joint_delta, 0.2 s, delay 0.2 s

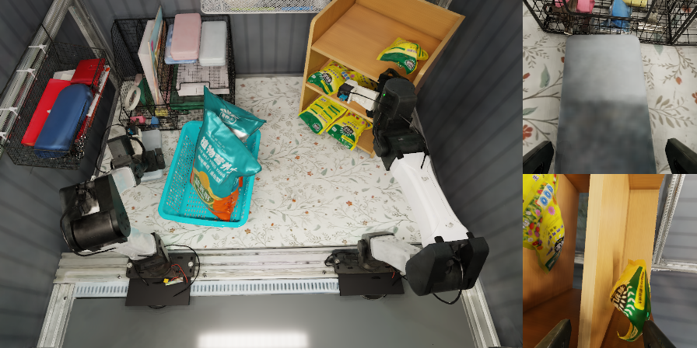R joints 5 63 58 -7 22 -85, 382 -328 342, 94 -27 -21, 20 -7 98, 56. L joints 17 85 33 6 6 7, 354 390 51, 69 9 -72, 14 -99 1, 89. Camera -186 -5 936, 46 1 -89, -2 -100 -2

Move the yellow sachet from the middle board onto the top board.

R649569434618746592501 L500500500500500500501
